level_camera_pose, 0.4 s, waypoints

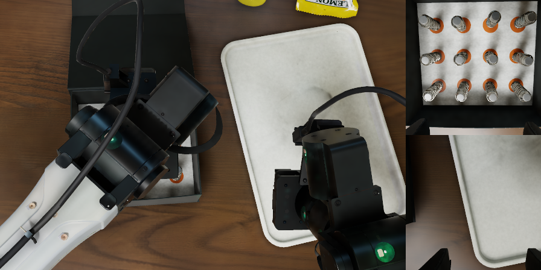R 201 684 107, 0 91 41, 100 0 2, 47. L -18 681 151, -2 96 28, 100 0 5, 58. Camera 872, 10 96 24, 99 -11 0
R550671277500591541600500502047 L495670288498596528600500505058

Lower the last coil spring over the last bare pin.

R550671277500591540600500502047 L496668287495593535600501510060
